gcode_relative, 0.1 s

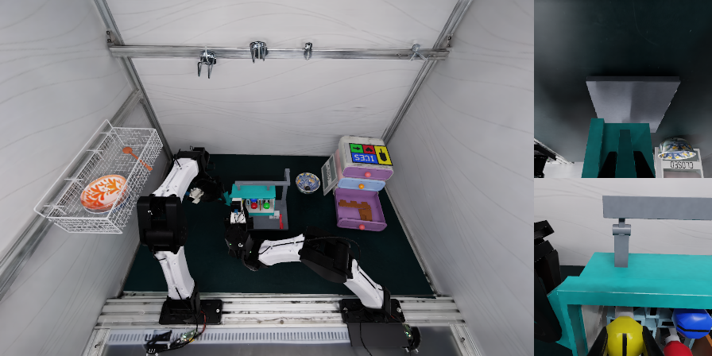R 327 153 171, 100 3 -2, 3 -100 1, 24. L 367 227 145, 0 -42 -91, 100 0 0, 10. Camera -125 64 865, 64 -2 -76, -1 -100 1

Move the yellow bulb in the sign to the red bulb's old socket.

T1 G91 G1 X1.6 Y-0.5 Z0.0 A0.0 B0.0 C0.0 S12.9
T2 G91 G1 X0.0 Y0.0 Z0.0 A0.0 B0.0 C0.0 S0.0
